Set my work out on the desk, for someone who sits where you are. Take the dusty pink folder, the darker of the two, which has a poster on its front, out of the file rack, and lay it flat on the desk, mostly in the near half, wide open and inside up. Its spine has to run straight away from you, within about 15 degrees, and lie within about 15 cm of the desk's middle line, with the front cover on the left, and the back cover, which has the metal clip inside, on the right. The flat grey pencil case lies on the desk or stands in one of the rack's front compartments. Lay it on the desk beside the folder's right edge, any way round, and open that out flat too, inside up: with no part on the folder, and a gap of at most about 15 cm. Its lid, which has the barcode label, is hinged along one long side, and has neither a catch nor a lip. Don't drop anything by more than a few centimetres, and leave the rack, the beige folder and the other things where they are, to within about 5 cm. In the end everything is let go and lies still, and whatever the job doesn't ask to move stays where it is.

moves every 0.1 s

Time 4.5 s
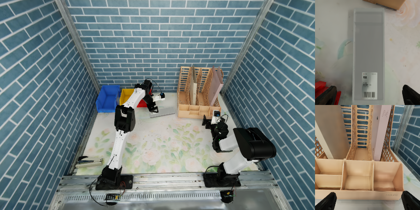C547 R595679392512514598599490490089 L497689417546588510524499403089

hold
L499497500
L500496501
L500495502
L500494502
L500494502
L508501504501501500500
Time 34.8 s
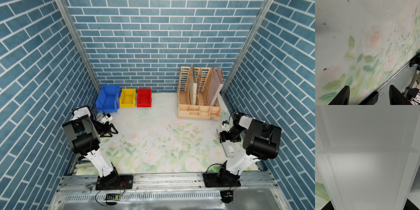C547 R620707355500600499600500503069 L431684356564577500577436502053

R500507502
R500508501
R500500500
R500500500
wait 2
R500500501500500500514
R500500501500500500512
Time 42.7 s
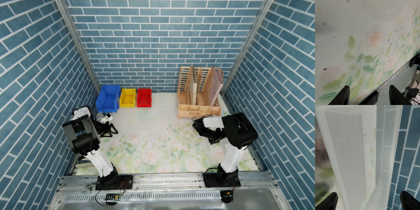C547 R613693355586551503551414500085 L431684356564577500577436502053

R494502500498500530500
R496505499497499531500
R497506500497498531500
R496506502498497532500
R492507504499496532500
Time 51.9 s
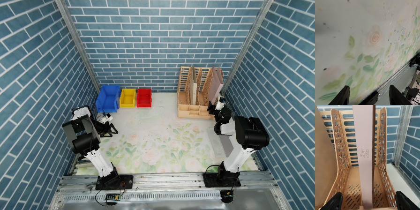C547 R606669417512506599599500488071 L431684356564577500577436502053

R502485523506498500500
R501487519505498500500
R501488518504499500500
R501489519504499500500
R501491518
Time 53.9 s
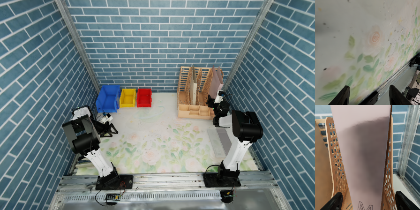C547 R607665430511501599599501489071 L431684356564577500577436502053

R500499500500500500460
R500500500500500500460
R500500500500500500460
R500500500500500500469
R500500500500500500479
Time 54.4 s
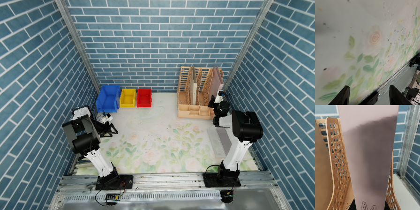C547 R606665430510501599599501490018 L431684356564577500577436502053

R501500500500500500484
R500500500500500500484
R501500500500501500484
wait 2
R501476500
R502452500
R503429499
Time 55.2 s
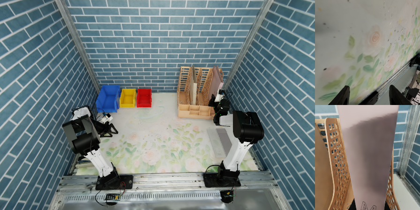C547 R607663431510505599599502490018 L431684356564577500577436502053

R504411496
R504422496505500499490
R503421491507500498490
R501426487506500498490
R498438474504500499490
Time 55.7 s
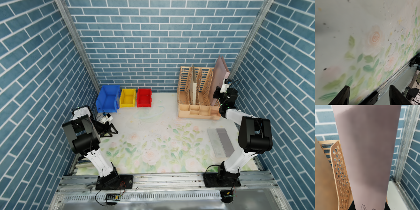C547 R609643430511509599599502488018 L431684356564577500577436502053

R496442461507499498490
R496449454508499498490
R496461450509499498490
R495472450507499498490
R493478448506499498490
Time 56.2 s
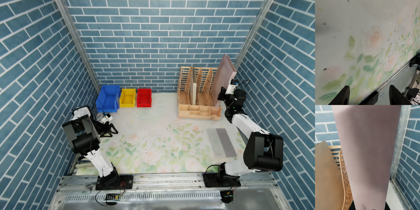C547 R608634416512508599599502488018 L431684356564577500577436502053

R494477460507499498490
R494473460509499498490
R494472458510499498490
R494476450509499498490
R494474459509499498490
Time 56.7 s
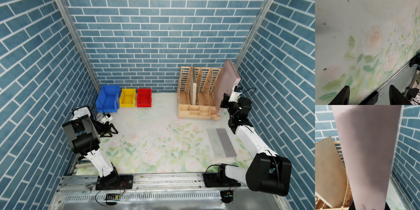C547 R607634399512509599599502488018 L431684356564577500577436502053

R494474460509499498490
R494477459508499498490
R493483452506499498490
R494483461506499498490
R491483462507497498490
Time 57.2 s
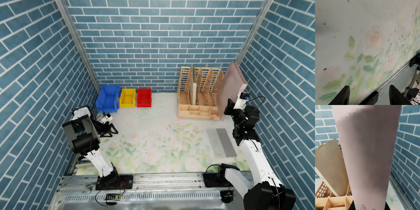C547 R606630384512506599599502488018 L431684356564577500577436502053

R488487461506495499490
R488491461504494499490
R481489462505490501490
R475489465505486502490
R467493469503480503490
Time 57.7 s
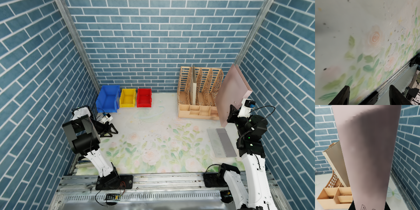C547 R603628370505505600600504495018 L431684356564577500577436502053

R461494473502476504490
R456495479502473505490
R452493482502471505490
R450492483502470506490
R451490483502471506490
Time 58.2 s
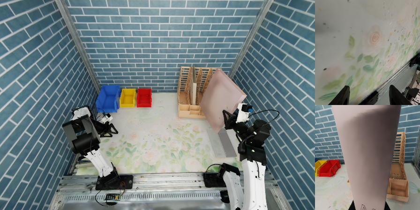C547 R590631364475509596596515523018 L431684356564577500577436502053

R451488483502472507490
R452488483501473508490
R450489484499474509490
R452490486497476509490
R454492487495478510490
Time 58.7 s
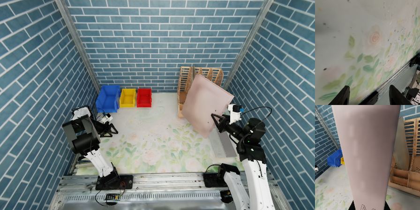C547 R572633360445513583582530549018 L431684356564577500577436502053

R457492489494480510490
R459492489492481511490
R459492490492482511490
R459492491491483512490
R459493491491483512490
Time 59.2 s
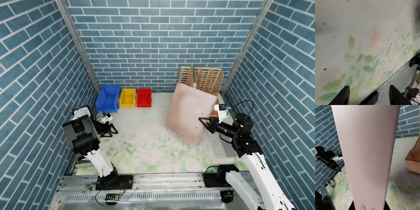C547 R556639357425522563563553557018 L431684356564577500577436502053

R460493494491485512490
R460493496492486511490
R459495496492487511490
R459497498491489510490
R472491499497493509490
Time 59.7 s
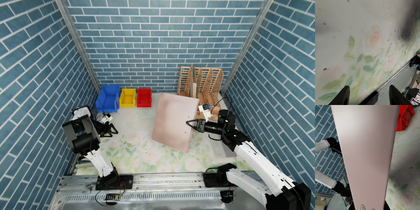C547 R539647355413528541547573550018 L431684356564577500577436502053

R473494501495495508490
R471497502494495507490
R473497501495495506490
R471500501493494506490
R470498503493495506490
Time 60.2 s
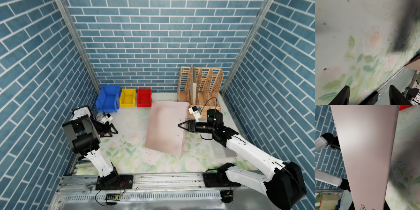C547 R529655355411534529544582536018 L431684356564577500577436502053

R470495503495495507490
R467495504494495507490
R465493505493495508490
R468488506496496508490
R466491506494495508490
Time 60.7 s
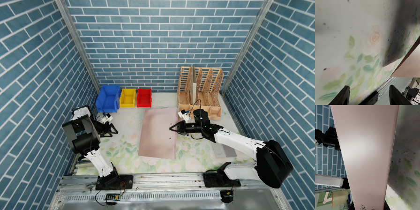C547 R518666355410541517543588519018 L431684356564577500577436502053

R464493505493495508490
R466490505494494509490
R465495503493493509490
R465496502492493510490
R468492501495493510490
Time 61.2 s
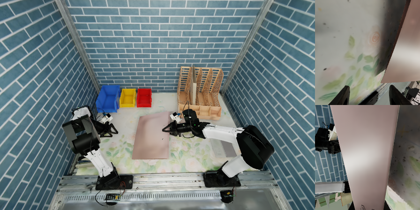C547 R508675357410543506543590502018 L431684356564577500577436502053

R471498499496492511490
R474503499497492513490
R477499499500492513490
R483502497502492513490
R488500495504493513490
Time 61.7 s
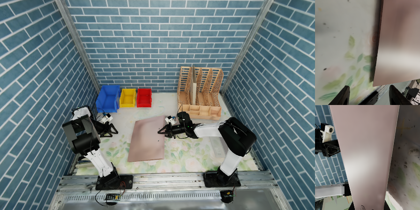C547 R501684358408539499539592495018 L431684356564577500577436502053

R491505494504493512490
R495506492504494510490
R497505492503494508490
R499505491502495506490
R499505491501495505490
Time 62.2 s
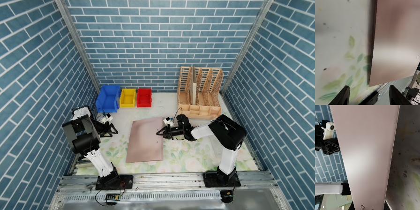C547 R499689359405532498532595500018 L431684356564577500577436502053

R500505490501496504490
R501506490500496503490
R501507490500497502490
R501506490499497501490
R502506490499497501490
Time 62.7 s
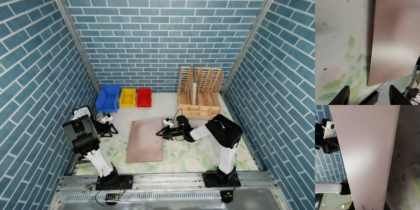C547 R499691359404529497529596501018 L431684356564577500577436502053

R503507491499497500490
R503507490499497500490
R503506490499497500490
R503506490499497500490
R503506490
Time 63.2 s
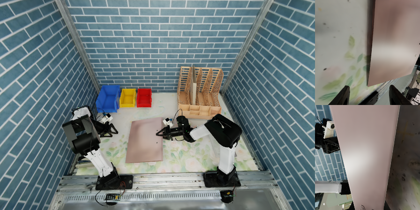C547 R499691359404529497528596501018 L431684356564577500577436502053

R503506490499497500490
R503505491
R502505493
R501504495
R501504496
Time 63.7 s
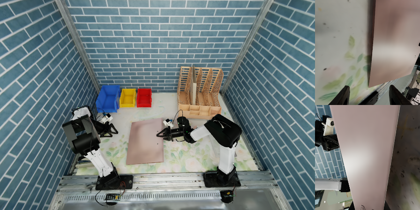C547 R499691357404528495528596502018 L431684356564577500577436502053

R501503498
R501503498
R500503499
R500503499
R500503499
R500503499
R500503499
R500503499
R501503499
R500503499
R500503499
R500503499
R500503499
R501503499
R501503499
R500502499
R500502500499501499514
R500502500499501499509
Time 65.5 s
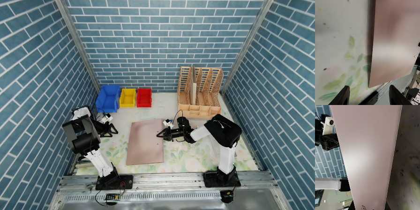C547 R500694356405530494530595499023 L431684356564577500577436502053

R500501500499501499507
R498488506504501503500
R495479511507501506500
R495479511507501506500
R495479510507501506500
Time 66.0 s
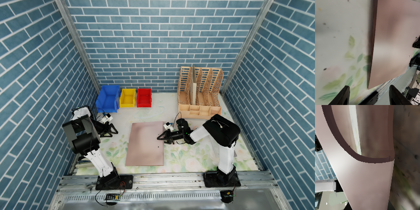C547 R501697354406533492534594495026 L431684356564577500577436502053

R495480510507501506524
R496482508506501505524
R497486506504500504513
R499492503
R500497501
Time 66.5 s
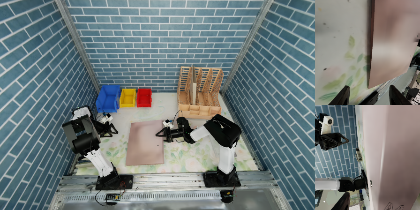C547 R499692356404529495529596502050 L431684356564577500577436502053

hold
R500506498498501491500
R499511498499501483500
R499516499500502476508
R500522498500502471508
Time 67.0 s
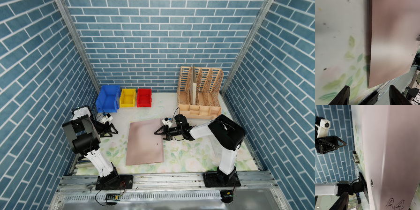C547 R497690358408538497538592503056 L431684356564577500577436502053

R505532494498502468509 L506504499500500497500
R509538492496502466505 L511509497500500495500
R517537490496502469500 L516513496500500492500
R521532490496501473500 L519514497501500491500
R530527490496501480500 L519513500502500490500
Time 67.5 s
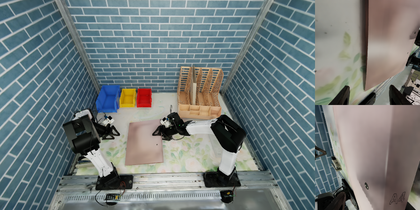C547 R498697359423563500563577502062 L435688353569572499572431504053

R534520491497500486500 L520514501503500490500
R536513492498499491500 L520514501503500490500
R539512492498499493500 L520514501503500490500
R542505490497498494500 L519512502503500490500
R542496487496497495500 L517511502503500491500
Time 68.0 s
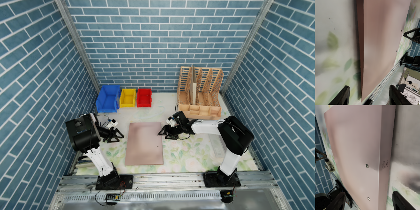C547 R509695361426567503567574502062 L441693352577564499564423505053

R541493484495497495500 L515509502503500492500
R540490481496497493506 L514509501503500493500
R540491478496498490506 L514509501503501493500
R542491476496499489500 L515509500503501492500
R534499478495500489500 L512507501503501494500
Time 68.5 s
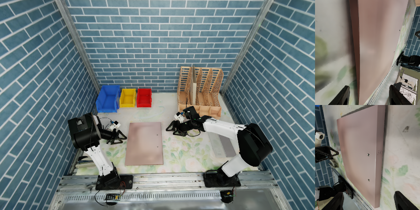C547 R521682361427567509568573505068 L446696352581558500558419504053

R535499481496501488506 L512506500503500494500
R536498482497502487506 L512506500502500494500
R540491483498504486500 L514508499502500493500
R533492487499503488500 L512507500501500494500
R532489488499503488506 L509504501502500495500
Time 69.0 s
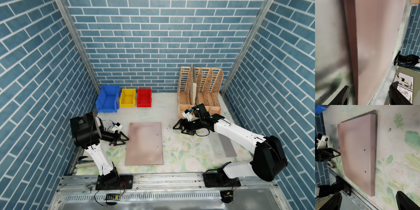C547 R532673358432572516573568506075 L449699351584554500554416504053

R535491488498503487506 L505501502502500497500
R540488487499504486500 L504501501502500497500
R532491487498503488500 L504501500
R532491486498503488506 L504501500
R533492486497503487506 L503501499
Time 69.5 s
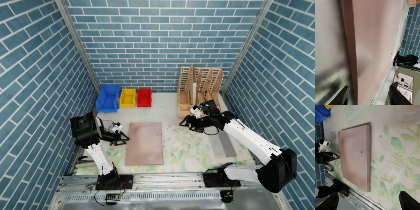C547 R542662358439575526578562505083 L450699352585552502552415503053

R535492487498504487500 L502500500
R531491488498503488500
R522500488496501490500
R519504488495501491500
R518507489494500492500
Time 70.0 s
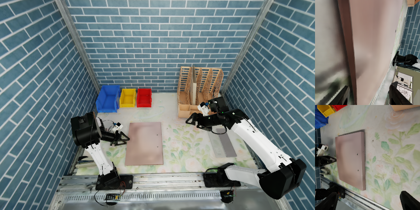C547 R550655357445577532582556504085 L450699352586551502551414502053

R518504490495501492500
R516501491496501493500
R513502491496500493500
R513504491496500493500
R513505492496500494500
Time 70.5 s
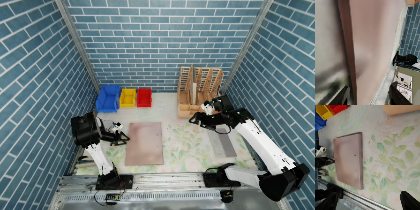C547 R554652357449578535584554504085 L450699352586551502551414502053

R512506492495500494500
R511506492495500494500
R508507492495499495500
R507509492495499495500
R506510492494499495500
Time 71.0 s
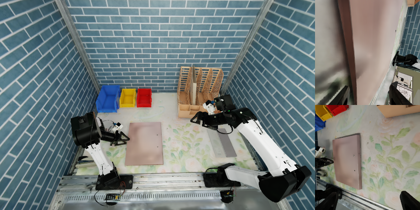C547 R556650356450579536585552504085 L450699352586551502551414502053

R505510493494500496500
R505510494495500496500
R505510494495500496500
R504510495495499496500
R503508496496499497500
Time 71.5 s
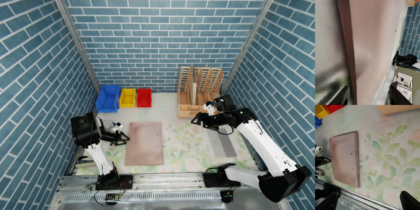C547 R557652355452581534586550503085 L450699352586551502551414502053

R501506498497500498500
R500504500
hold
hold
hold
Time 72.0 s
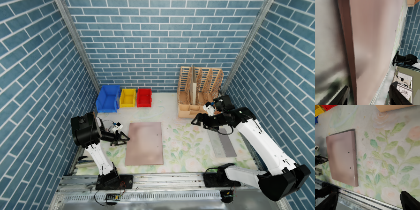C547 R557653355453582532587549502085 L450699352586551502551414502053

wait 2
L507501500
L513501500
L517501500
L517500500
L512488503502498502500
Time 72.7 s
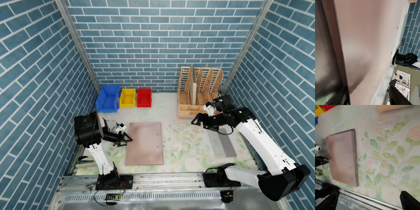C547 R557653355453582532587549501085 L455700350586551498552414504053

L507477505504497503500
L507466505503497504500
L507460503502497505500
L513451501500498506500
L518444500499498508500
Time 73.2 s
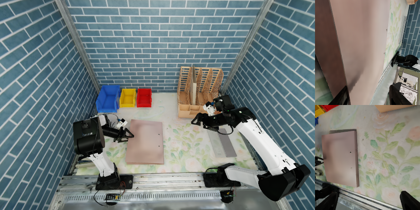C547 R557653355453582533587549501085 L459687352582558501558418499053

L524442498498498509500
L528443497497497509500
L533448497496496509500
L536452497495495510500
L539456499496494510500
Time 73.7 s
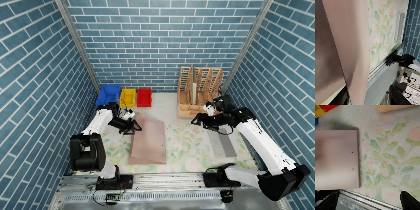C547 R557653355453582533587549501085 L473666352574567498567426497053

L540459501497493511500
L538466503498492510500
L536471506500492509500
L530478508501491508500
L532480510502492507500
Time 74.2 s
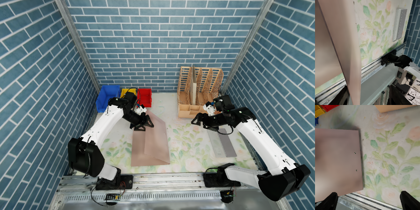C547 R557653355453582533587549501085 L490655350565575495575434500053

L535483512503492507500
L534486513503493507500
L536487514504494506500
L536489515505494506500
L528491514505494504500
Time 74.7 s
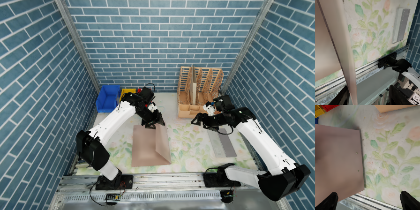C547 R557653355453582533587549501085 L505651350558581494582442501053

L525493513505494504500
L521494513505494503500
L521493514506495502500
L516494512506496501500
L514494512505496501500
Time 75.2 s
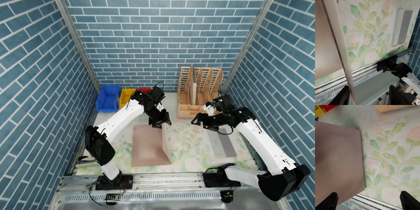C547 R557653355453582533587549501085 L512650351553585495585447503053

L513495512505496500500
L514495511505497500500
L512495510505497500500
L512494511506497499500
L512494511506497499500
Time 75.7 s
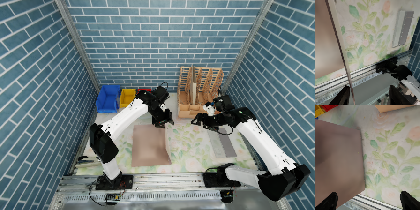C547 R557653355453582533587549501085 L516651351551586495586449504053

L512494511506497499500
L510494511506498499500
L507494511505498499500
L504494511505497498500
L504494510505497498500
